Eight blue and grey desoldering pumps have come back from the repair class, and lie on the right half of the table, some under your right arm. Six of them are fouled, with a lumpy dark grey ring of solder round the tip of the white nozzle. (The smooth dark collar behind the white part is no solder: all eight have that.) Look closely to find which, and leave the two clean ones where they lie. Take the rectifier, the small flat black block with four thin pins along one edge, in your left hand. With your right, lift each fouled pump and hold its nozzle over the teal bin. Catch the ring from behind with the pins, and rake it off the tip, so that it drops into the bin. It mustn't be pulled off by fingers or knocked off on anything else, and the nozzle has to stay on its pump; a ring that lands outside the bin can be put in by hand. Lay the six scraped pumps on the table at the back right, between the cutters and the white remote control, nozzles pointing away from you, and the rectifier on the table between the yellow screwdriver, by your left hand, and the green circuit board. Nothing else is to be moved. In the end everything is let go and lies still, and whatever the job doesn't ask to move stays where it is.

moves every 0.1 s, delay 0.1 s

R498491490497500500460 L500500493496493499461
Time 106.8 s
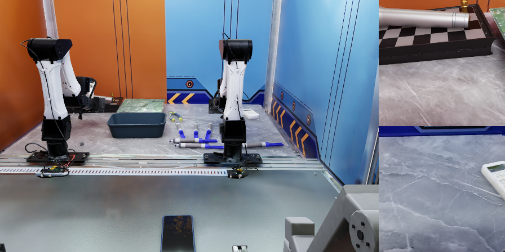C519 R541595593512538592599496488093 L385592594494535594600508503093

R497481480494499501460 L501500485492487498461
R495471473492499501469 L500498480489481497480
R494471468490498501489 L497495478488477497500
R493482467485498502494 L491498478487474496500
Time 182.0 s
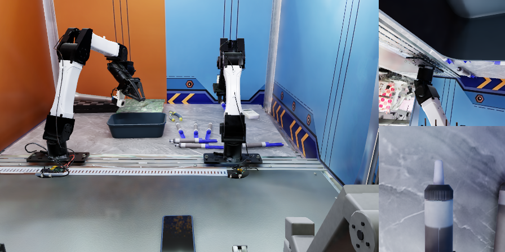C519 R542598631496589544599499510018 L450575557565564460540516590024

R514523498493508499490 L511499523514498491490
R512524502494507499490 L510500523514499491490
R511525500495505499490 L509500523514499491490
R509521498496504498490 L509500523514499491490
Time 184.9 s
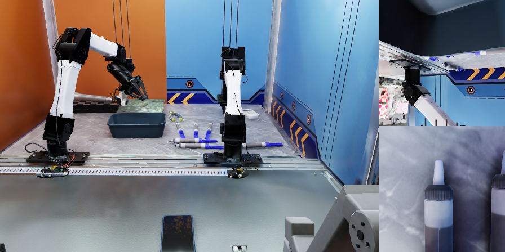C519 R548613632501593537600498501018 L452575564571563469539501592024

R499497501501499500519 L500502500
R499496501501499500516 L499502500
R500494501 L500503500
R500481501 L499503500
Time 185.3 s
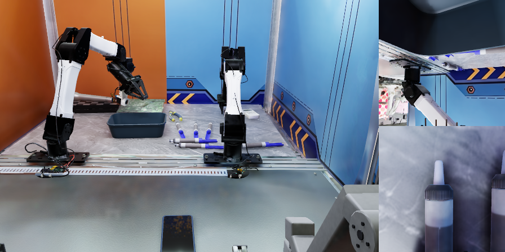C519 R548613632501593537600498501035 L452575564571563469539501592024

R500467501 L500503500
R496456496501499500506 L500503500
R492450492502500500506 L500503500
R485460479 L500502500
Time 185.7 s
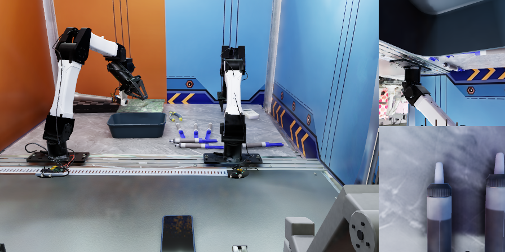C519 R548609631501593536600499501039 L451575564571563469539501592024

R478466472503499500500
R473475466504499499500
R468482470505499499500
R468485474506499499500
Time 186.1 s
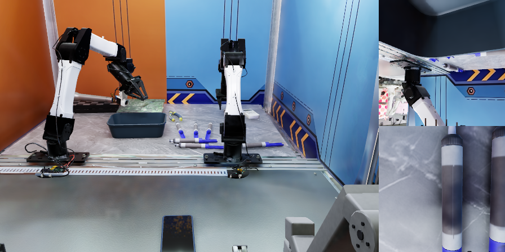C519 R543604620501595532600499500041 L451576564571564469539501592024

R471485477507500500500
R473484476508500500500
R474483476508501500500
R472483476508501500500
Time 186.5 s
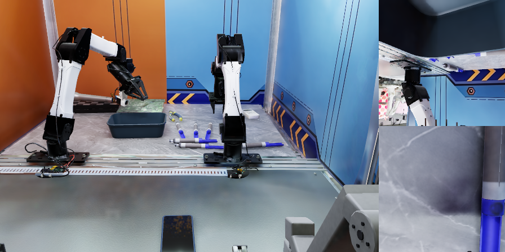C519 R536605609501595531600499501041 L451576564571564469539501592024

R472485477508500500500
R472487476507500500500
R473488474507501500500
R474489474507501500500
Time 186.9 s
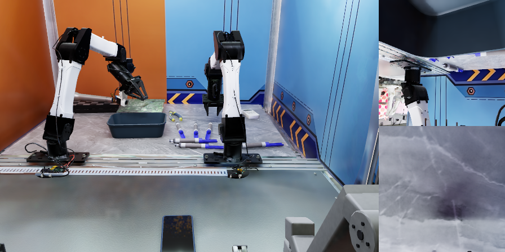C519 R528605599501595533600498502041 L451576564571564469539501592024

R474489473507501500500
R474489474506501500500
R474490473506502500500
R482490484506502501500
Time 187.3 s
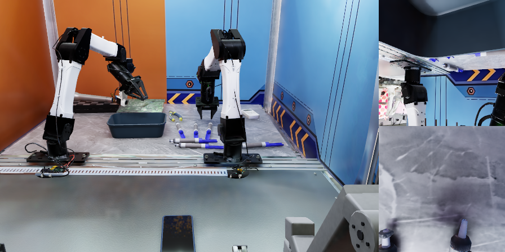C519 R520605588501594534600497503041 L451576564571564469539501592024

R484491484505502501500
R486492487505502501500
R486493484505502500500
R487492488505501500500
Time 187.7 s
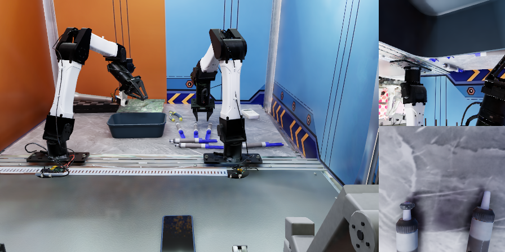C519 R514606580502594534600497502041 L451576564571564469539501592024

R490493492505501500500
R492494494505501501500
R492496493505501501500
R491495494504500501500
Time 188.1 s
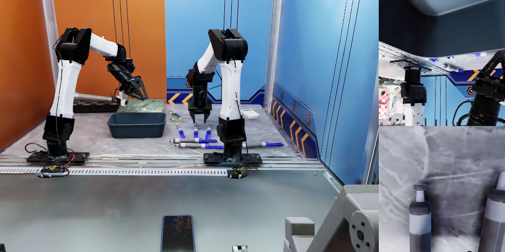C519 R511607576502594534600497501041 L451576564571564469539501592024

R491494496505500500500
R492494497505500500500
R493495495505500500500
R493495495504500501500
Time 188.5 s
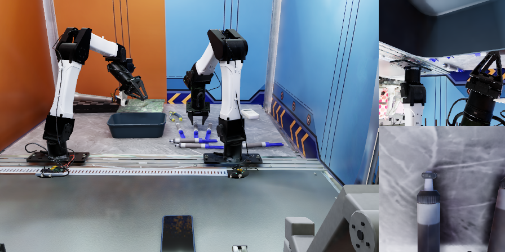C519 R510608574502594535600497501041 L451576564571564469539501592024

R495493498505500501500
R495492501505500501500
R496491502505500501500
R496491502504500500500
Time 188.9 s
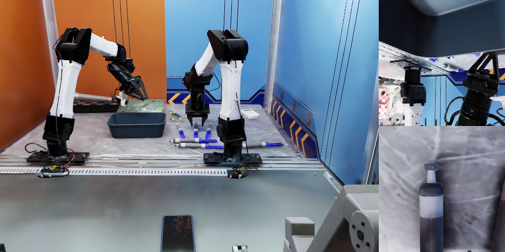C519 R509609572502594535600497501041 L451576564571564469539501592024

R497491502504499500500
R497491501504499500500
R497492501504499501500
R499495501
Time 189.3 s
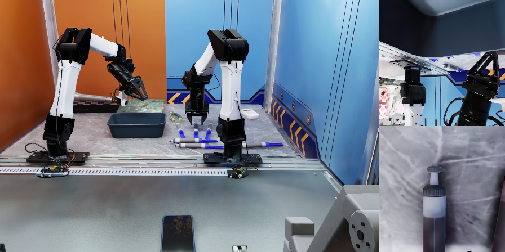C519 R508607573502593537600497501041 L451576564571564469539501592024

hold
hold
hold
R499507500
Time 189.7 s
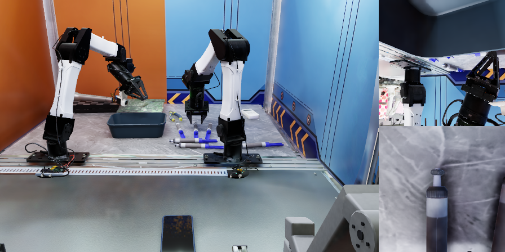C519 R508606573501592539600498501041 L451576564571564469539501592024

R499512499
R499515499
R499513500
R498513501
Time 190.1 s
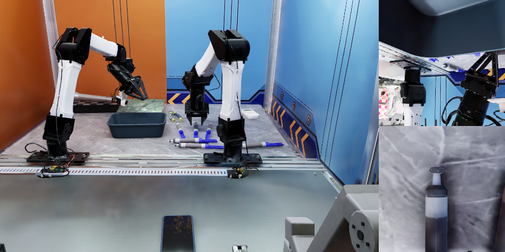C519 R508608573501592539600498501041 L451576564571564469539501592024

R498513501
R498515500
R499515499
R499515499
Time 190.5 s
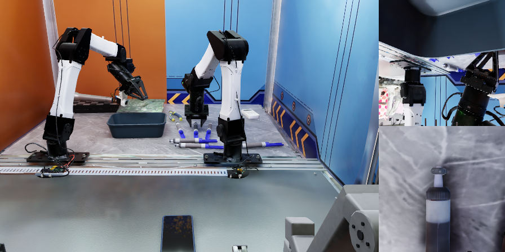C519 R508610573501592540600498501041 L451576564571564469539501592024

R499512499
R499510500
R499507500
R499507499
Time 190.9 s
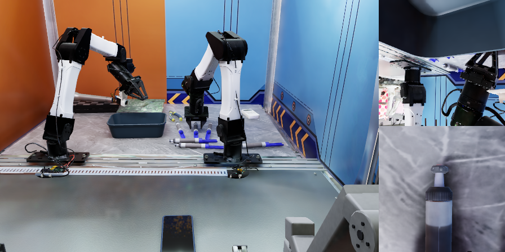C519 R507612573501592540600498502041 L451576564571564469539501592024

R500507499
R500507498
R500506498
R500503499
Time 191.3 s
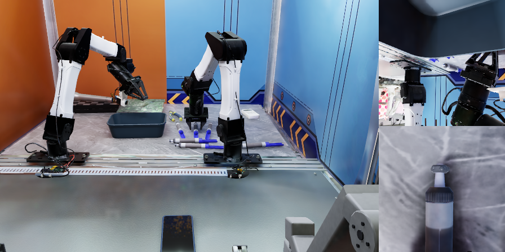C519 R507613573501592539600498502041 L451576564571564469539501592024

hold
hold
hold
hold
R500500500500501500460
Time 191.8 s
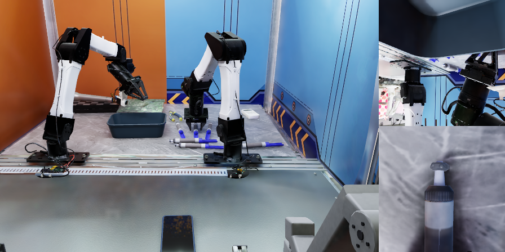C519 R507614573501592539600498501041 L451576564571564469539501592024

R500500500500501500460
R500500500500500500482
R500500500500500499483
R500500500500500499483
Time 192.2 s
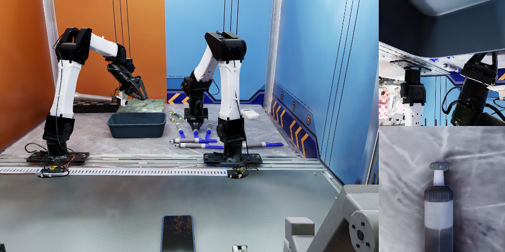C519 R507614573501592539600498501018 L451576564571564469539501592024

hold
R500490500500499500490
R500480500500497500490
R500466500501495500490
